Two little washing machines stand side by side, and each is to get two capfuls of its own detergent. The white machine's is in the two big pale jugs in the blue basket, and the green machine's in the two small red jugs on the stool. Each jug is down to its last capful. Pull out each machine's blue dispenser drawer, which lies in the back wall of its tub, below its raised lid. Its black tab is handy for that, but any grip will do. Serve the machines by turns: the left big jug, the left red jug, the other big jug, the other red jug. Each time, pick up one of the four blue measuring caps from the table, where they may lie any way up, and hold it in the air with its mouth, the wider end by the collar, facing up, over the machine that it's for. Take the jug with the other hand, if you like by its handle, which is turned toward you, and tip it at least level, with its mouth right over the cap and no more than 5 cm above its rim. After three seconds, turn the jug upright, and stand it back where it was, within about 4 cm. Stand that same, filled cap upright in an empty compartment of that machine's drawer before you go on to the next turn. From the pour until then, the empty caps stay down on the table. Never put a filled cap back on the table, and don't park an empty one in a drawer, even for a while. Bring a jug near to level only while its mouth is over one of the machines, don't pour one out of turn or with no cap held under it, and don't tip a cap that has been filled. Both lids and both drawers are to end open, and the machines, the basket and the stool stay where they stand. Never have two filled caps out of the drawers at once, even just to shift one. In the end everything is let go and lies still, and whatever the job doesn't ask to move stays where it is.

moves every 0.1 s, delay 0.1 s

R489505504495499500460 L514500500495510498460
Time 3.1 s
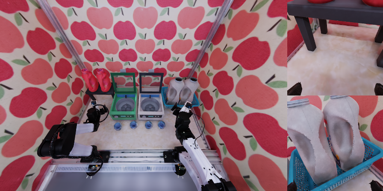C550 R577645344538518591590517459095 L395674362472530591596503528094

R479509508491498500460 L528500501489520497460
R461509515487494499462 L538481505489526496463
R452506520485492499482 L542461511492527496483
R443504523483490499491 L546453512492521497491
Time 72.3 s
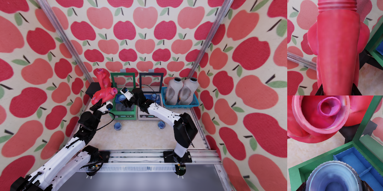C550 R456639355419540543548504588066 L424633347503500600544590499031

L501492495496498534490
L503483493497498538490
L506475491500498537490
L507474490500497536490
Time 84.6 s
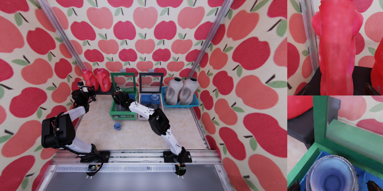C550 R445657378460552575589501546086 L379634388482503598598501518067

R552461491509506505500 L554508456496507504500
R566490493507508502482 L567522464492510504526
R573503498506509500482 L569528465490510504526
R580503500507509500490 L565526465491507505513
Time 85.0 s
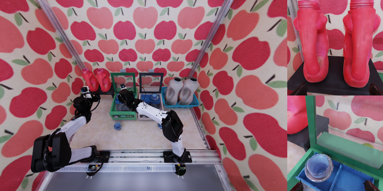C550 R460644371462546580591502542074 L398634372492503600600503508086

R582494499509509502500 L563524464491506505500
R582488496510508502500 L562524465492505506500
R580487494510507502500 L559524465492504506500
R578491493509506502500 L559524466493504506500
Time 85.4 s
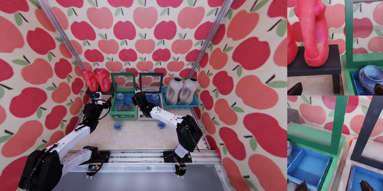C550 R489645370472543586595499531069 L424639360507509599600506493093

R576496492508505501500 L558523466493504506500
R574499492507503501500 L559522467494505505500
R573500491507502501500 L559521467494505504500
R571500490507501501500 L561522467494505503500
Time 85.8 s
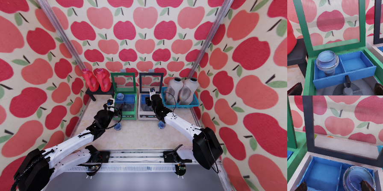C550 R521643367483536592598498519069 L454645346523514596597509476093

R569500490507501500500 L563525468493506504500
R567499490507500500500 L565521469493506503500
R566499490507499500500 L567514471495507502500
R565498490509498500500 L569511471495507500500
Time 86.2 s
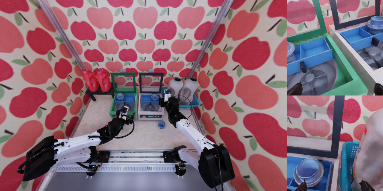C550 R545642365491531595600498510069 L476654335535523591592512462093

R563496490510496500500 L570515471494508500500
R562493491512495500500 L570518470493508500500
R561490491513493500500 L571520470492509500500
R558488490514491500500 L568522471492508500500
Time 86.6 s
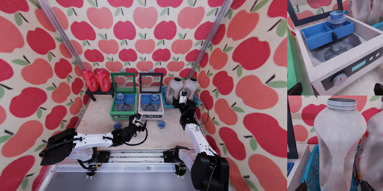C550 R574640362500523597600499500069 L501659323547529583585509449093

R555492491514490500500 L566523472492508500500
R547497492513489500500 L557522476493507500500
R541497493512489501500 L551521478494507501500
R535499495509492502500 L541517483495505501500
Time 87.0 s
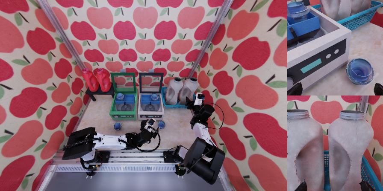C550 R598638359502512599600502498069 L523666313555534576580505440093

R533500496507495502500 L535515486496505501500
R518497498505496500500 L521511492498503501500
R506498499504495500500 L510509496
R497498500503495499500 L504507498
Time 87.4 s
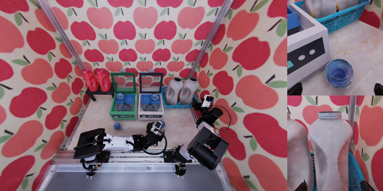C550 R609639358501506600600505499069 L532669309559536572577502436093

R497500500502496500500 L503505499
R499503500 L503505499
R500504500 L504505499
R500505500 L503504499
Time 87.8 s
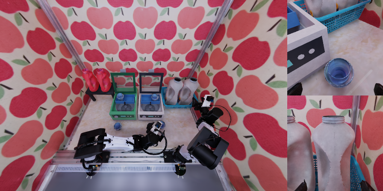C550 R609638358498504600600504502069 L533670309559536572577502436093

R500503500 L502502499
hold
hold
R500502499
